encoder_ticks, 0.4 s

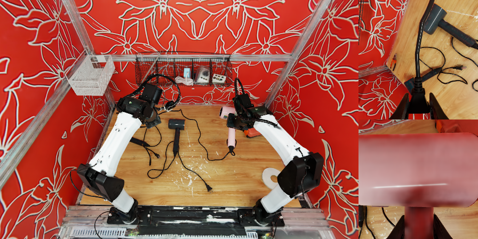R joints 18 94 89 -56 6 28, 392 -203 217, 50 3 -86, -18 -97 -14, 33. L joints -23 90 106 -74 -16 45, 352 203 315, 58 5 -81, -72 -44 -54, 27. Camera -151 65 889, 65 1 -76, 1 -100 -1
2252,3116,3063,1409,2119,2362,33,1785,3070,3258,1205,1863,2555,27

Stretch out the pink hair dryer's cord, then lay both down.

2309,2960,3116,1250,2193,2511,0,2002,3025,3204,1260,2016,2766,0
